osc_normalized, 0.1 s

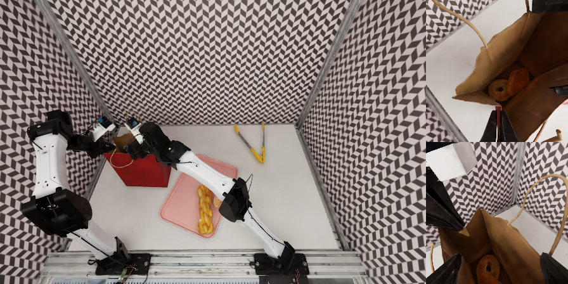R 390 264 286, 53 77 -35, 82 -57 0, 92. L 370 362 269, 46 -42 -78, -68 -73 0, 2. Camera -104 -58 878, 63 1 -78, 0 -100 -2

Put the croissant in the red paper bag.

[-0.002, -0.006, 0.020, 0.012, -0.003, -0.001, -0.99, 0.000, 0.000, 0.000, 0.000, 0.000, 0.000, 0.98]
